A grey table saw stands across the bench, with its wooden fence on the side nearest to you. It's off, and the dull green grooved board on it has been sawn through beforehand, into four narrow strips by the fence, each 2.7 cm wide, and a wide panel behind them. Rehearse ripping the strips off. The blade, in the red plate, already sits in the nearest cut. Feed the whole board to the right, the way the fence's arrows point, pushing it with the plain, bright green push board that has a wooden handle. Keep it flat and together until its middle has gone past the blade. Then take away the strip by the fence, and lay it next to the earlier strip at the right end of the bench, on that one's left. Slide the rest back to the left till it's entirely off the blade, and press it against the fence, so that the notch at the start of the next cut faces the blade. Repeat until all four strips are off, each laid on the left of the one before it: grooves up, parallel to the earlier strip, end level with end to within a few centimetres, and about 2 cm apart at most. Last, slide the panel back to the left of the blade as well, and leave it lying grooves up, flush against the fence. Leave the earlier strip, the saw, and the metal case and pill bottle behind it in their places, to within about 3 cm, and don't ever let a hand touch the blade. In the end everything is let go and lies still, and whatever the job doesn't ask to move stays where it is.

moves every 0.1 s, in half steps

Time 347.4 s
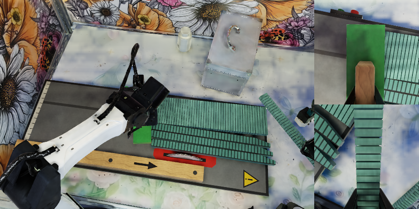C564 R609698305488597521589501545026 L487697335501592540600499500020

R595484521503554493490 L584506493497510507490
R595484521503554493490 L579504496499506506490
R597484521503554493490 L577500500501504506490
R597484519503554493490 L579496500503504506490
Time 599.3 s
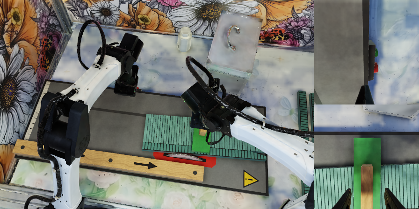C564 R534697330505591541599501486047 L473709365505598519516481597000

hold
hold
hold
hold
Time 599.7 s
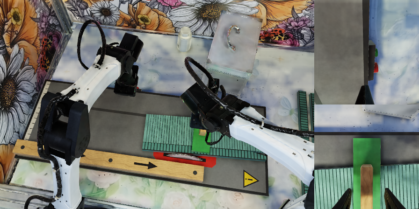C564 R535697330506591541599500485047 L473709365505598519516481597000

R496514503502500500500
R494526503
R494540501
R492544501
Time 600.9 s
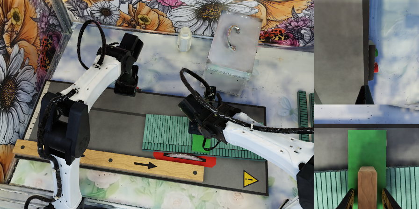C564 R534707330507591541599499485040 L473709365505598519516481597000

R498498502
R498496502
R498498502500500502460
R498498502500500502460
R498498500500500500481
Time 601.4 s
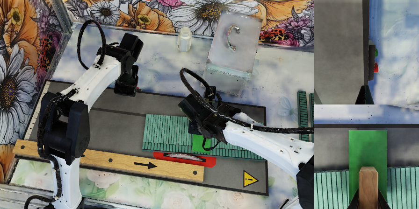C564 R534707330507591541599499485020 L473709365505598519516481597000

R498498500500500500481
R498498500500500500481
R502466498
R505434493
R517408495500498502490
R527388501505498505490
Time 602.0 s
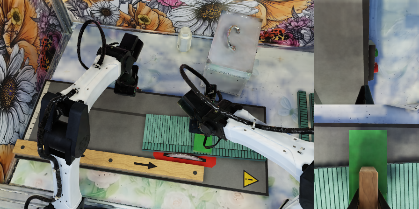C564 R535702329508592538599497486020 L473709365505598519516481597000

R546406498507496507490
R564430495510496508490
R577458488509494506490
R580480484507494503490
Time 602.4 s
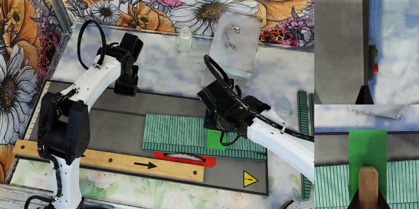C564 R546695328506592539599500484020 L473709365505598519516481597000

R576486484508492501490
R572482491511492502490
R570480492513490504490
R570478494513490506490
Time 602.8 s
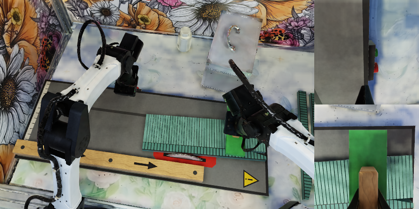C564 R560696324507593537599499484020 L473709365505598519516481597000

R570480494513490506490
R568482492513490504490
R568484492515488503490
R566486492514486501490
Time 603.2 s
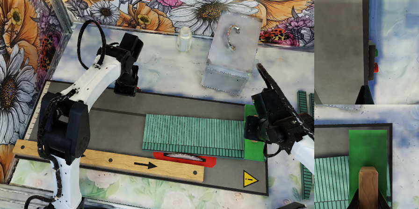C564 R573697320507593537599499483020 L473709365505598519516481597000

R568486494514486501490
R566484496514486501490
R567484498516486501490
R565484499516484499490
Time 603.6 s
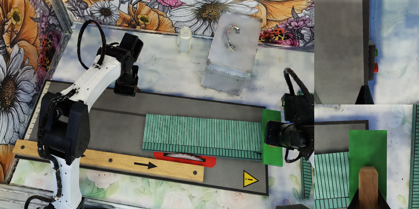C564 R587698316507593537598500482020 L473709365505598519516481597000

R565490500518484499490
R564494505518484497490
R548516510516486497490
R533530516514486498490
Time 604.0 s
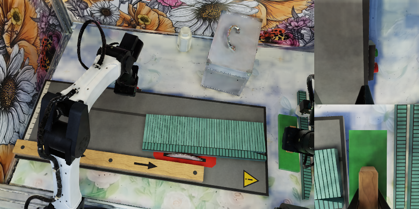C564 R599701313508593537598499481020 L473709365505598519516481597000

R512520524516488499490
R501522528516490501490
R498520533516492501490
R497520531516494499490
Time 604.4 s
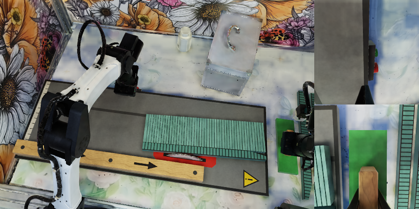C564 R599708313507593536599499483020 L473709365505598519516481597000

R495506538514496499490
R492488546516498499490
R493476552518498497490
R493470550518500497490
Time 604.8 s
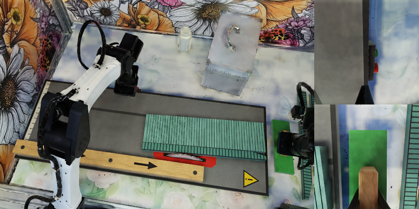C564 R598712314506594535599500485020 L473709365505598519516481597000

R493468550520500496490
R492470548518500499490
R490474546516500499490
R492476544514500499490
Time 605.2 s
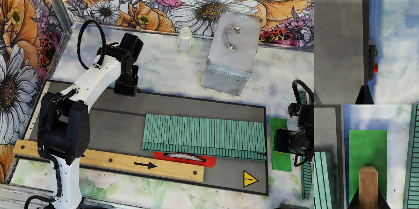C564 R597712316506594534599499485020 L473709365505598519516481597000

R495474541516500499490
R499470539518500499490
R500468535518500499490
R500468535518500499490
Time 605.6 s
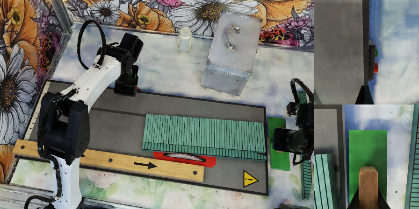C564 R596712317506594534599499484020 L473709365505598519516481597000

R500470535518498499490
R500470535518498499490
R499472531516498499490
R498478523512498500490
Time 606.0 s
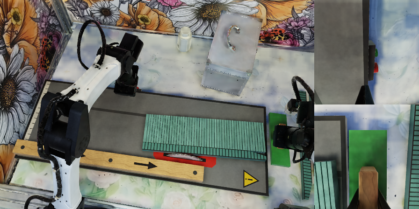C564 R596710320507592538599499485020 L473709365505598519516481597000

R498484513508500499490
R499492504
R500496500
hold
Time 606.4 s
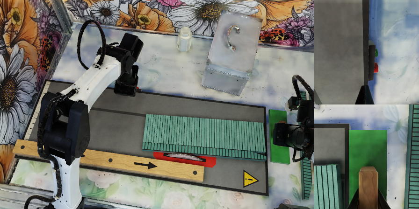C564 R596709321507591541599500485020 L473709365505598519516481597000

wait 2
R493508497500498502490
R485514497499494504490
R477518496499492504490
R470522493497490505490
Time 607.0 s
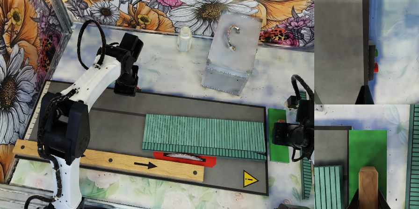C564 R595708322506590543599500487020 L473709365505598519516481597000

R461528489496490509490
R457532485495490515490
R454530484493490518490
R454526484493490519490
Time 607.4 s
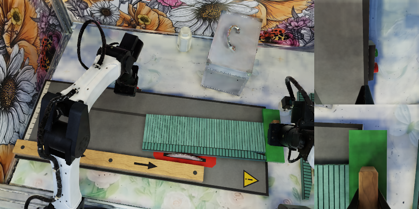C564 R591709322503590543599502490020 L473709365505598519516481597000

R442524484494488521490
R430524484494486525490
R416522487495486527490
R405518491493486530490
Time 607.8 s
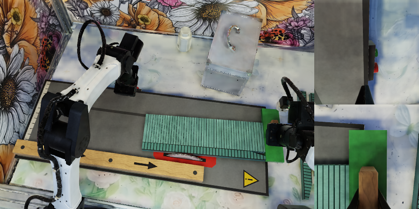C564 R590709323505590543600499491020 L473709365505598519516481597000

R393516493494486534490
R389512496494486534490
R392508499495488531490
R395506503495488531490
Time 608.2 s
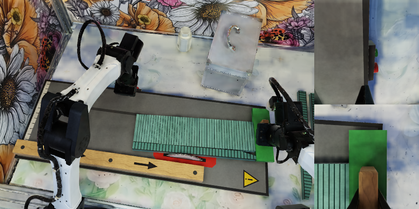C564 R582710323503590544600501492020 L473709365505598519516481597000

R392502507497488529490
R388498512497488529490
R385494515499488531490
R383492517499490531490
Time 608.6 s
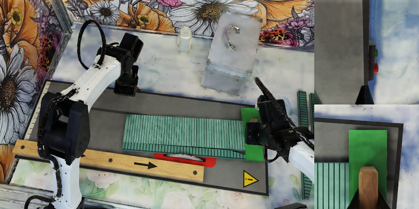C564 R574710324501590543600502493020 L473709365505598519516481597000

R383492517501490530490
R384490519501492528490
R384490519501492530490
R384488519503492530490
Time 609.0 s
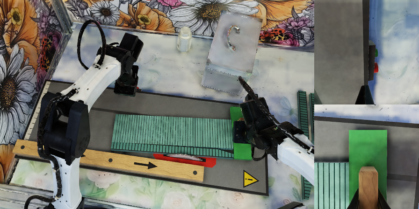C564 R564710325500591542600502494020 L473709365505598519516481597000

R384488519503494530490
R382486521503494530490
R378486522503494530490
R378484524506494531490
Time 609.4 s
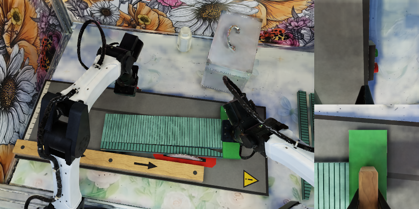C564 R556710326500591542600502494020 L473709365505598519516481597000

R378484522506494531490
R378484524506494531490
R378482524506494531490
R380482524508494531490
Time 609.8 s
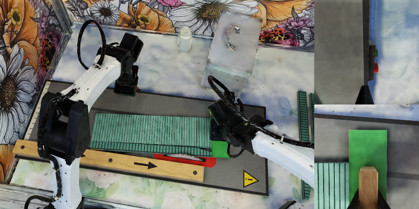C564 R547710326500591542600503494020 L473709365505598519516481597000

R382480523508494531490
R382480523508494531490
R383480525508494531490
R380480524508494533490
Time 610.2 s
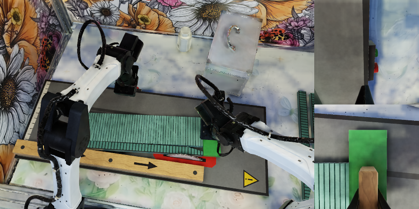C564 R540709327500591542600503494020 L473709365505598519516481597000

R378480524508494533490
R378478524508494533490
R376478522508494533490
R376478522508494533490
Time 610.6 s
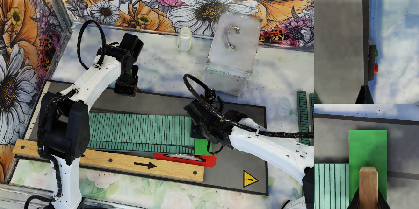C564 R533709328499591542600504495020 L473709365505598519516481597000

R376478522508494533490
R378478522508494533490
R378478520510494533490
R378478520510494533490
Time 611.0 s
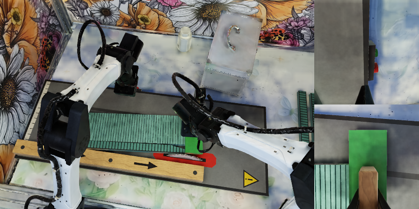C564 R526709329498591542600504495020 L473709365505598519516481597000

R382478519510494533490
R384476519508494533490
R384476519508494535490
R384476519508494535490
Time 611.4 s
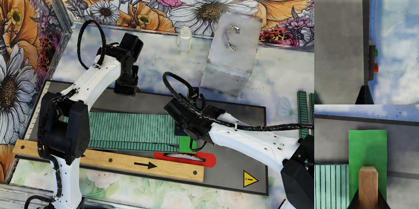C564 R521709330499591542600504495020 L473709365505598519516481597000

R383476517508494535490
R383476517510494535490
R381476517511494537490
R381478517511494537490
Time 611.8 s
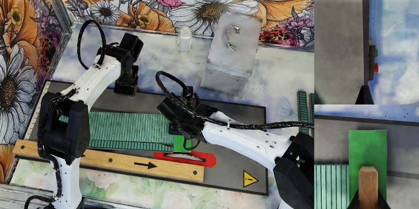C564 R517708331499591542600504495020 L473709365505598519516481597000

R381478517508494535490
R379478518508494535490
R383478515508494535490
R387478514511494537490
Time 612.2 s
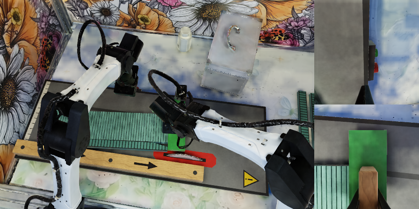C564 R512708332498591542600504495020 L473709365505598519516481597000

R390480512510494535490
R392480511508494535490
R391480514508494535490
R388480512508494535490
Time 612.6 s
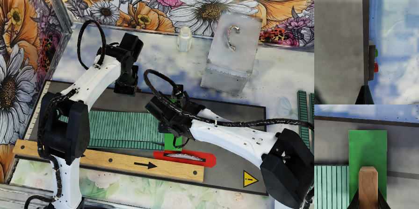C564 R510708332499591542600504495020 L473709365505598519516481597000

R394480511509494537490
R400480510509494537490
R428492509507496525490
R449500509505498517490
R455504508504498513490
R469508508503498508490
R481512507503500504490
R489514506502500500490
R495516505502500498490
R499518504501500496490
R501520504
R507518503501500494490
R513518502501500492490
R518518501500500490490
R522518500498500490490
R522518500498500490490
R520518500498500490490
R518518499500500490490
R518518499498500490490
R518518499498500490490
R520518498498500490490
R518518497498500490490
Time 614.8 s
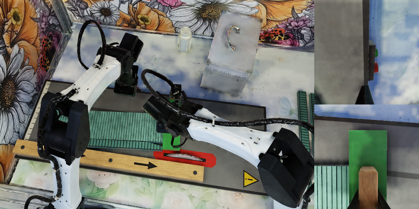C564 R509708332499591542600504495020 L473709365505598519516481597000

R518516497498500490490
R516514499498500490490
R514510499501500492490
R512510498499500492490
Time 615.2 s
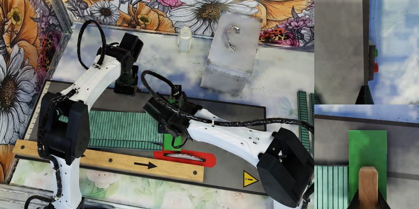C564 R510709332500591542600502495020 L473709365505598519516481597000

R510510498
R506504499
hold
hold
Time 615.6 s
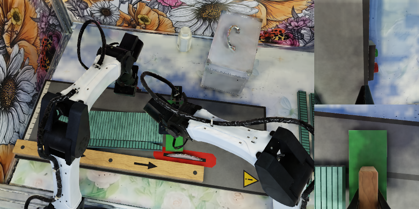C564 R511710332503591541600499495020 L473709365505598519516481597000

hold
R498496500
R496496501
R496496501
R496496501
R496496501
R496496501
R504500501
R513502502
R513502502500500502529
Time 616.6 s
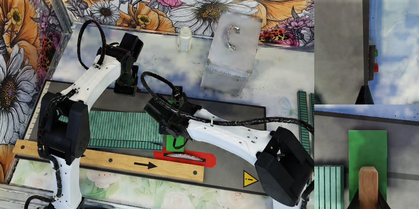C564 R512711332503591541600499495021 L473709365505598519516481597000

R510502500500500502529
R508500499500500502524
R509502492
R508504488
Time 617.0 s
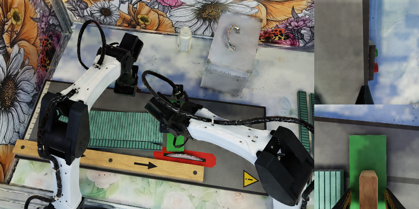C564 R512710334503590543600499495047 L473709365505598519516481597000

R508504486
R508504488
R504502491
R501502494
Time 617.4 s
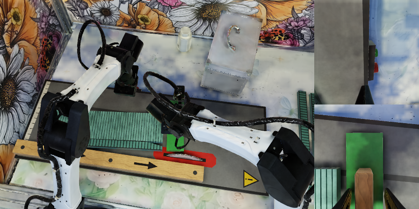C564 R513710333503590543600499495047 L473709365505598519516481597000

R499502494
R503482491496500499500
R508460488495500497500
R508430490495498497500
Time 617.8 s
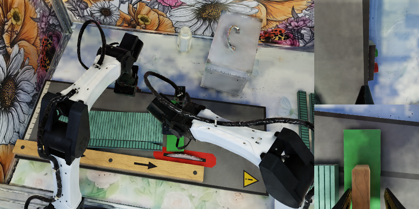C564 R514709331504591541600498495047 L473709365505598519516481597000

R501406496
R499412496498496500500
R521436484496482499490
R543462468493468495490
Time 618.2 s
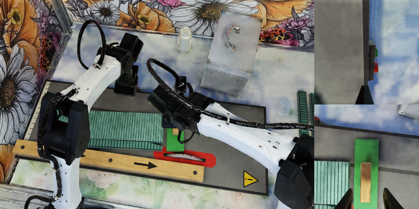C564 R514695331500591542600501499041 L473709365505598519516481597000

R562484460493456493493 L509494482498498500500
R564494458493450493500 L520488462496498501500
R560504459493446495500 L532486441492498501500
R554506462495442497500 L541486432491498504500
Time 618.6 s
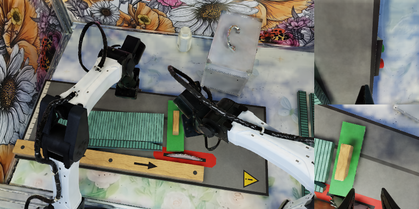C564 R527694324494593537598498520037 L475707361505598517516482597000

R554508460495440497500 L546492427489498504500
R552506460495440497500 L541498425487498504500
R551506458491440497500 L531506434487496504500
R553510454489438496500 L524510443489496504500
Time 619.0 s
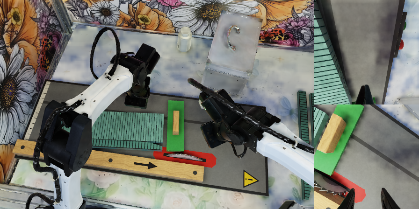C564 R539694318486594532590498544037 L483706351505599513517486598000

R558512449487438494500 L515524469492496501500
R563514442487436494500 L510538488
R562514440487438494500 L506540499
R556512441487440496500 L506540499
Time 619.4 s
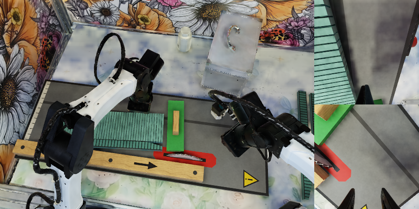C564 R551694312482595526576497565037 L484709348504599512517488598000

R538510452487450498500 L504538497496498503500
R531510458489454498500 L503532491492500503500
R525512461490460500500 L502526489490500502500
R524512463490464500500 L501526486488500502500
